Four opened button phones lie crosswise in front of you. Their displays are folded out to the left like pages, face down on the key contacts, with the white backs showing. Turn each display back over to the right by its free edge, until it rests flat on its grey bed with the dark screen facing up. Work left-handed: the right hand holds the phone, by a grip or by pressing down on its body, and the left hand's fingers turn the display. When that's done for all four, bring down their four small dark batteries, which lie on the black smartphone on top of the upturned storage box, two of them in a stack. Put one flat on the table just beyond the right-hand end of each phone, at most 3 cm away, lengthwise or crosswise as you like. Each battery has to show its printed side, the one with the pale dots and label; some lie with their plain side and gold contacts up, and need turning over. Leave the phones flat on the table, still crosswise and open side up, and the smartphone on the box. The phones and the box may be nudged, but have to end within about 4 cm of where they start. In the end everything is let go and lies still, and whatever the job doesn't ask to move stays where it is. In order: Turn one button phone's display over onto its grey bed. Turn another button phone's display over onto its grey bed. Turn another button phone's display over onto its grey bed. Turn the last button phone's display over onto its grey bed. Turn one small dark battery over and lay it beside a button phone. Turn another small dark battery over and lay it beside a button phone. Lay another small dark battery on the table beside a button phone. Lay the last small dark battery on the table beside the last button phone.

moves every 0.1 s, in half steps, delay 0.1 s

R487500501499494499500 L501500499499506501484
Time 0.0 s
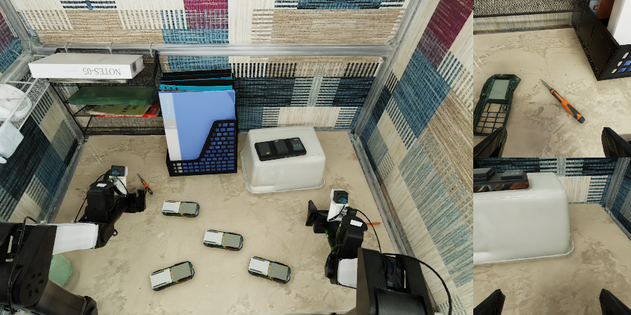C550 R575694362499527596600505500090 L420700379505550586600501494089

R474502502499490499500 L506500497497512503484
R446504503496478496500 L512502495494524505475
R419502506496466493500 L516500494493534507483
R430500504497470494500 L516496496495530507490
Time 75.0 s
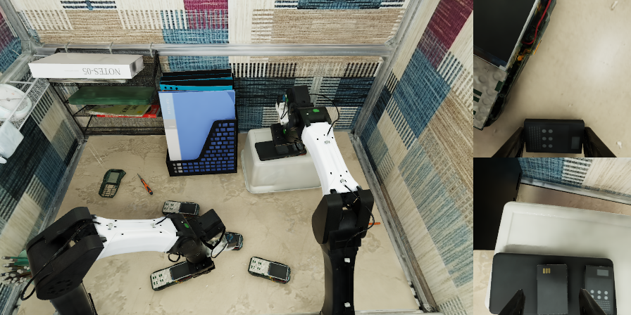C550 R543671407488583554598501521051 L483718324517598507536501407053

R500486503
R500488503
R500496503
hold
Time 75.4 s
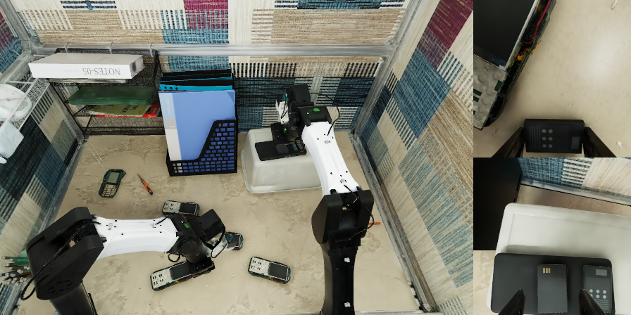C550 R543669407488583555598501521051 L483718324517598507536501407053

hold
hold
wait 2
L501504499
L501508499
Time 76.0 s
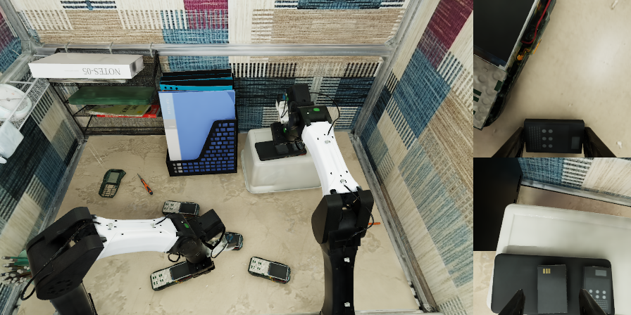C550 R543669408488583555598501521051 L483718324516598507536501407053

L501508499499500499517
L500508497499500499517
L500508500499500499513
L501506501
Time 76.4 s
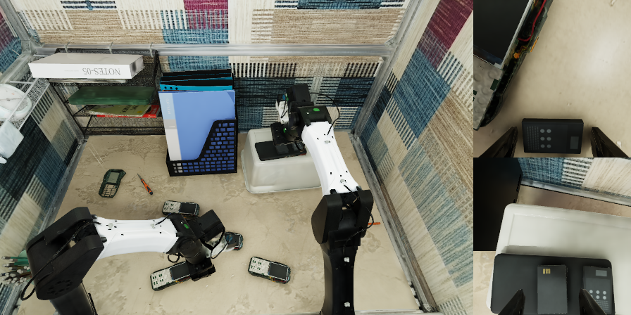C550 R543669408488583555598501521051 L483719324517598506536500407069

L501506501
L501506501
R500502500 L501476501
R500504497501498501500 L501446501
R501504499 L503446503
R501506499 L511420515506500489500
R501500499 L515406522509500481500
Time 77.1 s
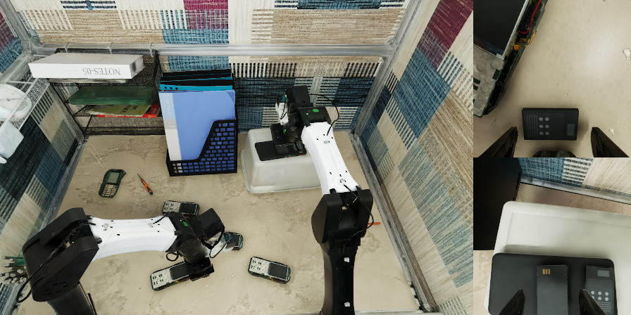C550 R543671407488583554598501521051 L482715323516599505536499407069

L512416522509500481500
R503500497503498500500 L517418533513502469500
R501494499506496500500 L516426545515502460500
R503494497506496500500 L519426553518502451500
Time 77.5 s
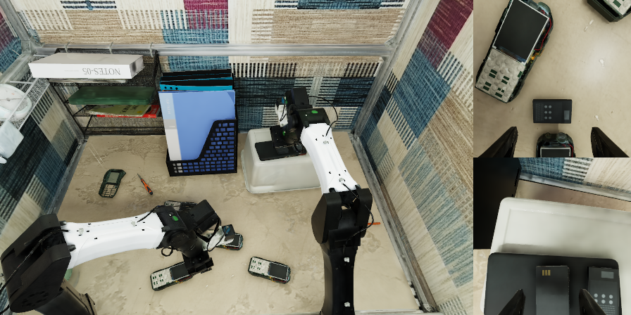C550 R543673407488584553598501522051 L484705325525596508536498407069

R502494496506496500500 L524424556522504444500
R502486496507496502500 L533422557525508442505
R500480497508496503500 L538418557527508438505
R500476497510496502500 L541412560528508436505
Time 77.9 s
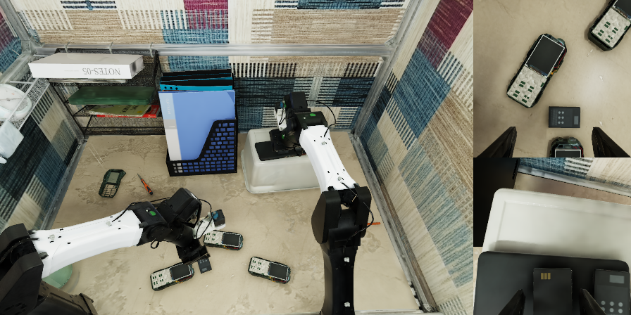C550 R543678407488585551597500523051 L484697332548586515537495407073

R502474496511496503500 L541408560530508435500
R502472496511496503500 L540402561533508435500
R502468496511498503500 L538398560534508434500
R500468497510498505500 L537392561534508434500
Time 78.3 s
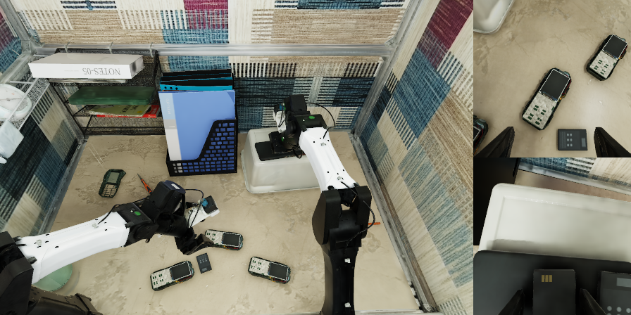C550 R543679407487585552597500524051 L486691337567572520536493407075

R499472496508498503500 L537388561536508432500
R500474494508498503500 L534384561536506432500
R500476494508498503500 L531384558534506431500
R500478494507498502500 L529388558534506431500
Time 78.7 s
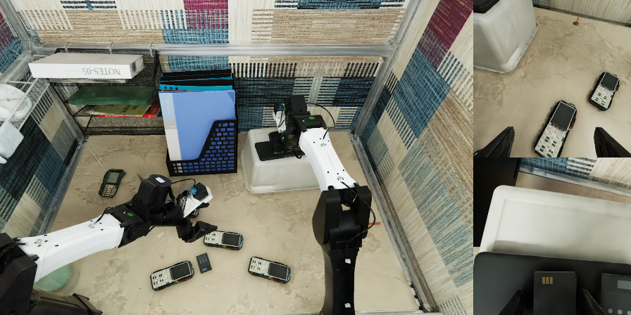C550 R542679407487584552597500524051 L490681345584548526533493406075

R500480494507498502500 L526394555533506435500
R502480493506498503500 L519406542529504449500
R502482493506498503500 L515406535530504453500
R502482493 L510410532529502457500
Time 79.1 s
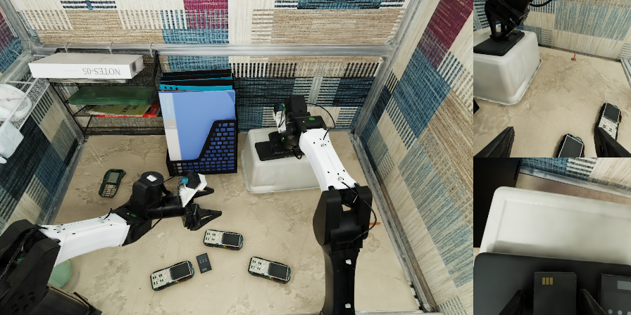C550 R542679408487584553597500524051 L493674351593524527530491405075

R502484493 L506422530526502460500
R502484493 L502432528523500466500
R503484492 L498440521521500473500
R503484492 L498442518519498477500
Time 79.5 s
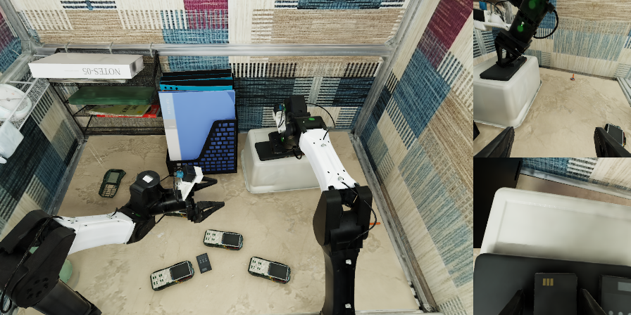C550 R542679408486583554597500525051 L495668355596509527528492404075

R503486492 L498446518518498478500
R503486492 L498450521518498478500
R503488494 L496452522518498478500
R503488497 L496450522518498478500
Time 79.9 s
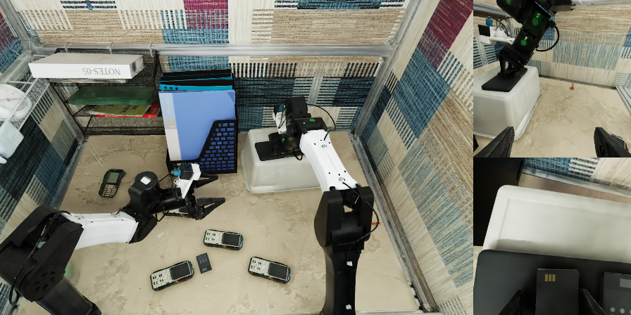C550 R542679407485583554597501525051 L496665356596501527527493404075

R503488500 L496450520518496481500
R503490503 L495452515518496484500
R501490504 L495454515516496488500
R501490504 L495460515516496491500
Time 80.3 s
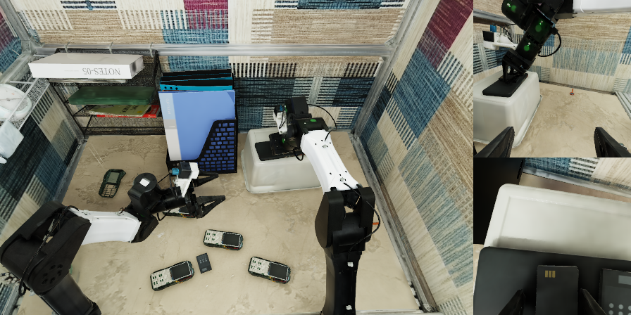C550 R542679406485583553597501526051 L496663357596496527526492404075

R500490503 L495464515515496492500
R500492503 L495464515515496492500
R500492503 L497468514513496494500
R500496503 L497478508509498495500
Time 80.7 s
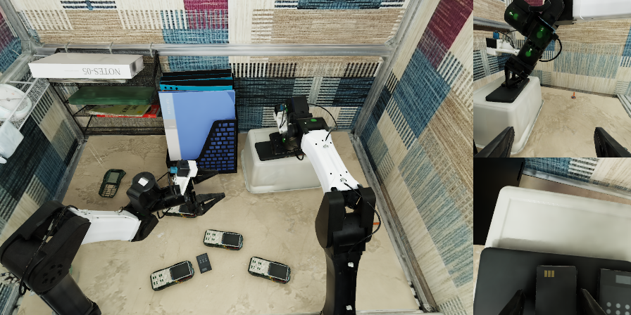C550 R542678406485583554597501526051 L495661358596493527527495404075

L498490504
hold
hold
hold
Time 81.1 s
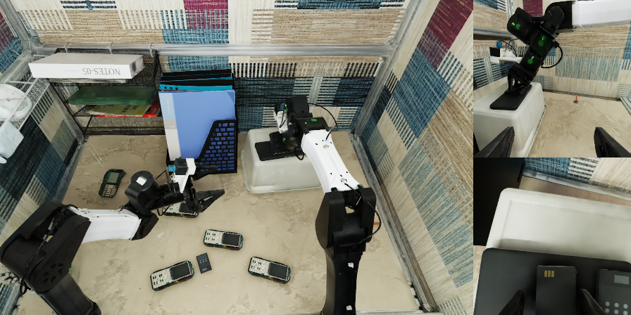C550 R542677406485582555597501526051 L495658358596490527527498404075

hold
R501500501500502500475
R501500501500502500475
R501500501500502500486
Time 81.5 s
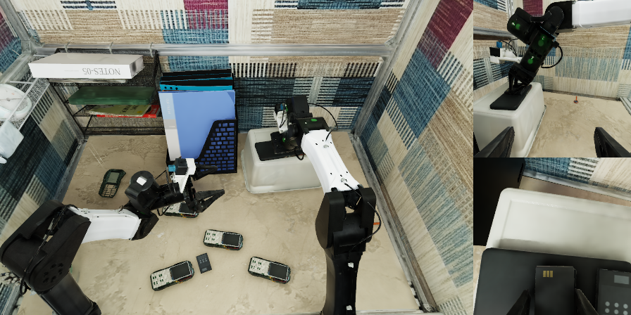C550 R542677406485582555597501526038 L495658359596490527527498404075

R501500501500500500494
R501500501500500500494
R500500500500500500494
R500484500500500500504
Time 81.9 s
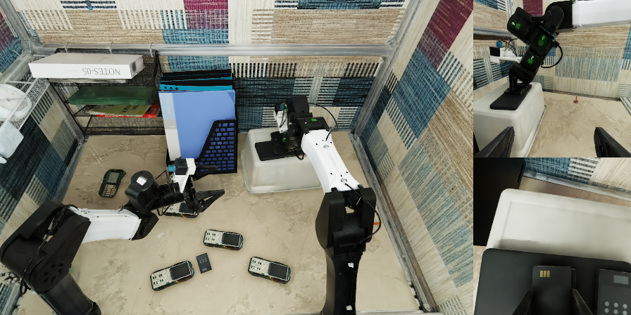C550 R542677407485582555597501526034 L495658359596490527527498404075

R500470500
R495446494498500504500
R491442484492500510500
R480472467481500523500
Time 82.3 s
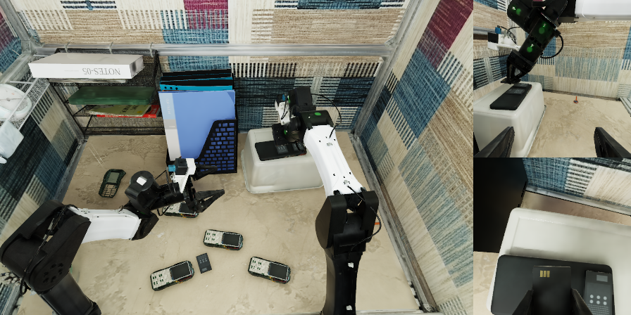C550 R542663408484577561597500525034 L495658359596490527527498404075

R470506452472498534500
R462540440463496545500
R453540434462496551500
R448520431469496555500
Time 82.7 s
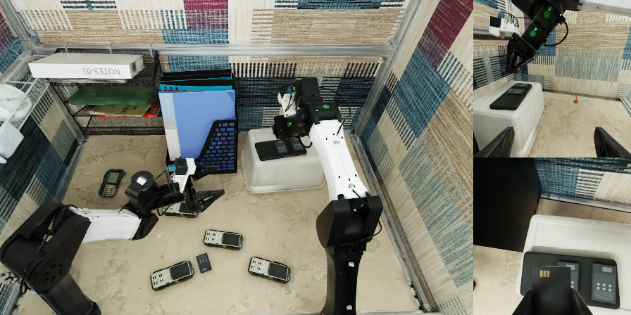C550 R539661404472578556596516525034 L495658359596490527527498404075

R444492432476496557500
R442472437483496562500
R442466445486498562500
R443474446484498563500
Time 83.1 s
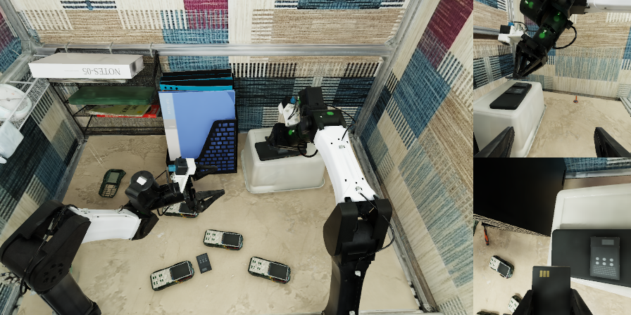C550 R533661394453575546588543521034 L495659359596490527527498404075

R441478448484496563500
R441482448484496563500
R443482449486496562500
R444484451487496563500
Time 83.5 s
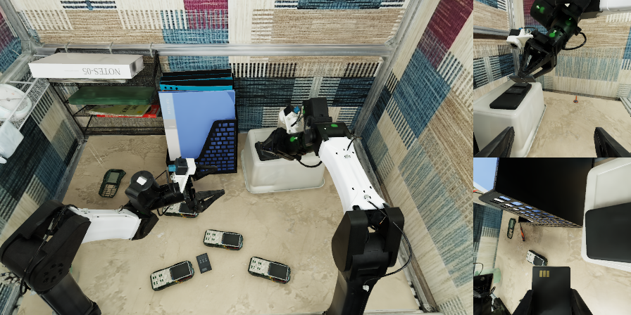C550 R526660386434563541573567514034 L495659359596490527527498404075

R444486454489496562500
R444488454490496563500
R444488454492494562500
R443486452492494562500
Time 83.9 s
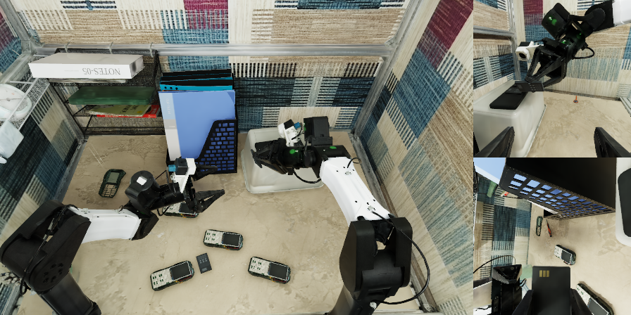C550 R521661378420546538552586505034 L495659359596490528527498404075

R443480452494494562500
R441476451496492561500
R447474454497492557500
R458468466501494545500
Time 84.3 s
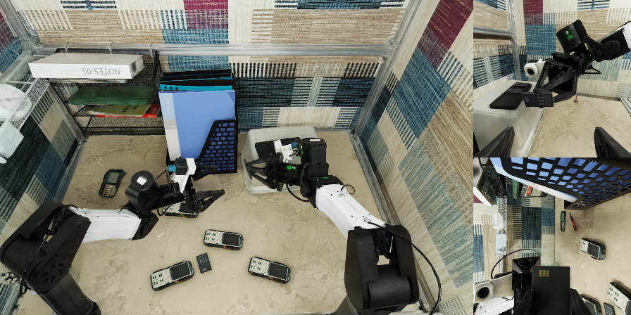C550 R514664371411525537526597497034 L495659359596490528527498404075

R466466469503494538500
R470470470504494534500
R474480469502494528500
R476492471500494524500
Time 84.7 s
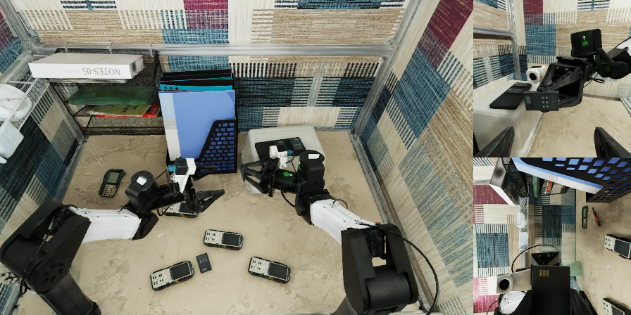C550 R510660367407507537506600496034 L495659359596490528527498404075

R477500475499496520500
R480510478496496520500
R481520479494498517500
R485524484494498514500
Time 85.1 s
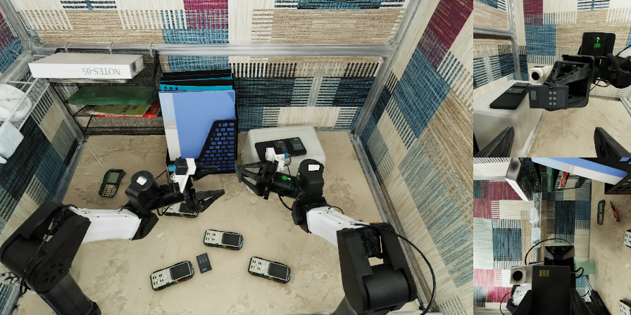C550 R507657364406497535496600497034 L495659359596490528527498404075

R488522490494500508500
R492518494496500504500
R493522495
R493526495
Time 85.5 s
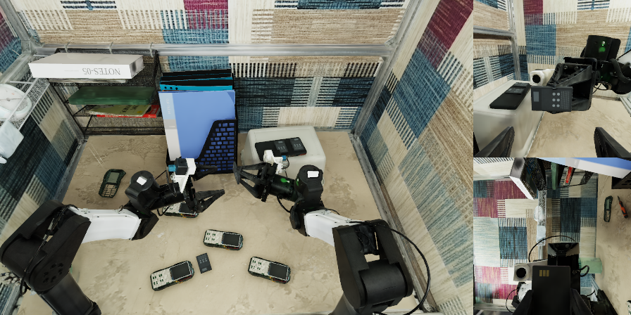C550 R507657363406494534492600496034 L495659359596490528527498404075

R493528495
R493526498
R497520500
R499508501
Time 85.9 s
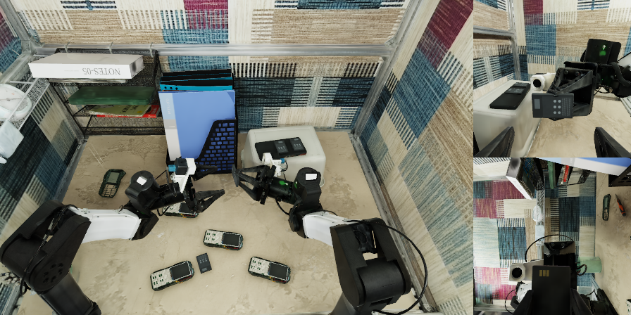C550 R506659362406495534492600494034 L495659359596490528527498404075

hold
hold
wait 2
L511500506
L522498512
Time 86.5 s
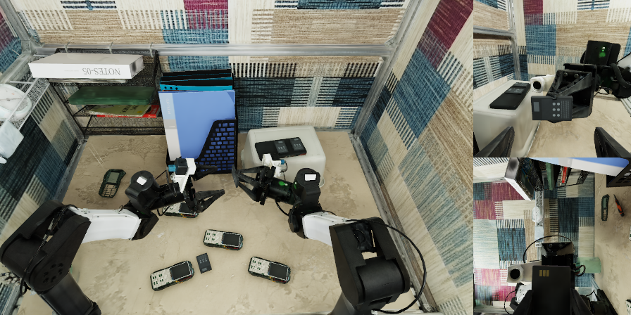C550 R506660363406495535492600494034 L495659359596490528527498404075

L533498516
L536500513
L535504506497498500500
L529504506
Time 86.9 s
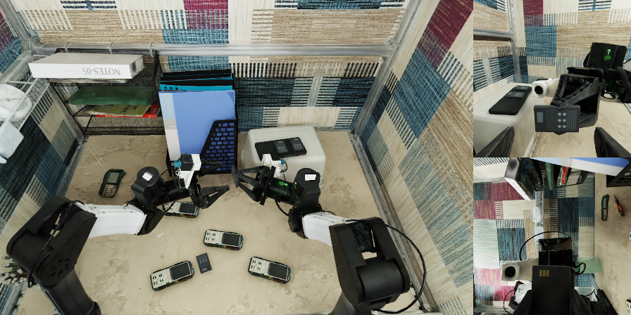C550 R506660363406495535492600494034 L500658361596490527527498404075

L524504508
L518502508
L517504506
L520506504
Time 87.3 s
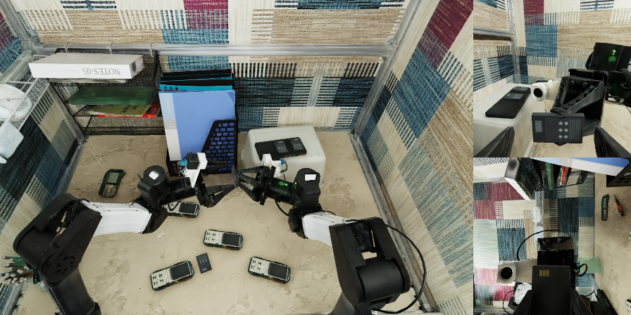C550 R506660363406495535492600494034 L502658362595490528528497404075

L524506502
L520504501
L514504501
L508504500
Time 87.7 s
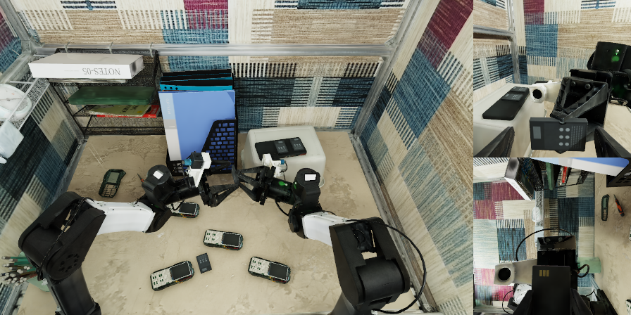C550 R506660363406495535492600494034 L504658363595490528528497404075

L507504499
L507504499
L506502497
L506502497
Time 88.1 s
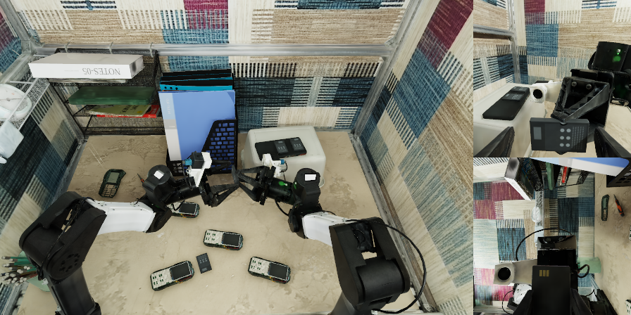C550 R506660363406495535492600494034 L505658363595490528528496404075

L504502499
hold
hold
hold
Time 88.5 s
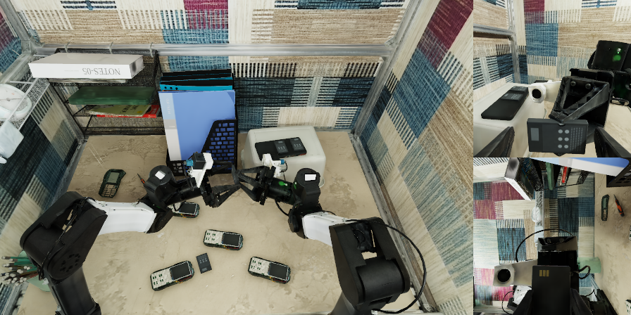C550 R506660363406495535492600494034 L505659363595490528528496404075

hold
hold
L500498500500500500470
L500498500500500500470
L500500500500500500483
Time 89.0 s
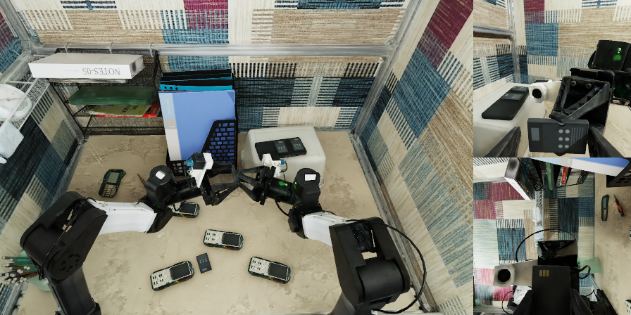C550 R506660363406495535492600494034 L505659363595490528528497404058

L497498503500500500493
L497500503500500500493
L499498501500500500493
R500500497500500500519
R500500497500500500519
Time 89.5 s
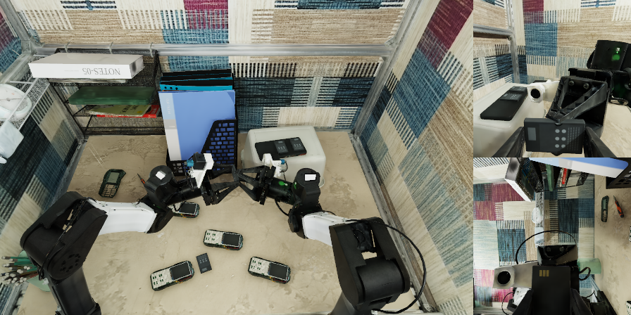C550 R506660363407495535492600494036 L506659363596490528528497404053

R500500497500500500513
hold
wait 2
R514502503 L493498498
R529502508 L487498495
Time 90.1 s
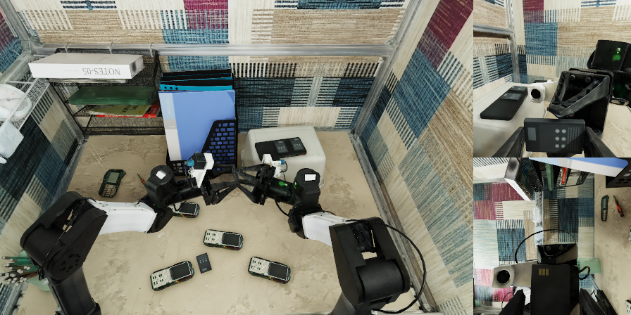C550 R506660363406495535492600494051 L506659363596491528528497404053

R554502521502500496500 L476500492500502503490
R574504530503500492500 L464502490500502506490
R570504541507502478500 L461516490499504517490
R555502545510500466500 L465526486499508528490
